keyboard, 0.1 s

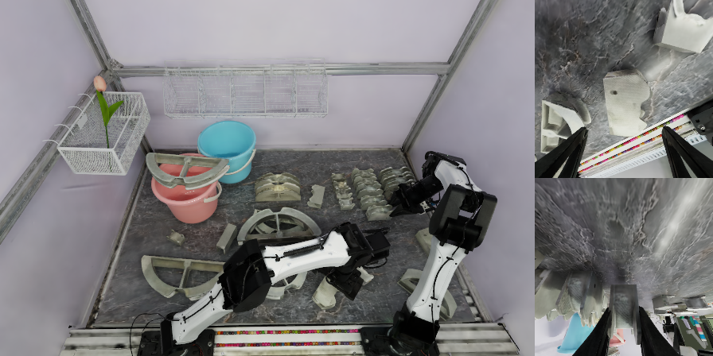R 438 805 518, -50 86 -3, 6 0 -100, 31. L 187 788 265, -1 100 1, 79 1 -62, 89. Camera 864, 0 77 64, 100 0 0

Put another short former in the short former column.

R> f4 w1 x31 L> f7
